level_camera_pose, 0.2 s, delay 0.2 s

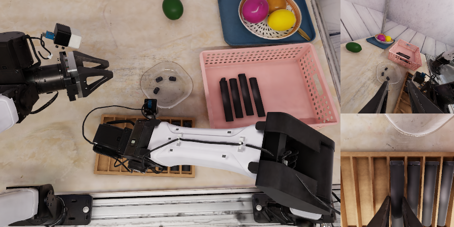R -40 677 168, 2 95 31, 100 -1 -3, 20. L -143 519 305, 93 20 30, 36 -34 -87, 33. Camera 710, 1 93 36, 100 -1 0
R490669292502595531600499497020 L464630326593520530536466413033

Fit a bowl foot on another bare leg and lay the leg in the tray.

R490668292502595531600499497035
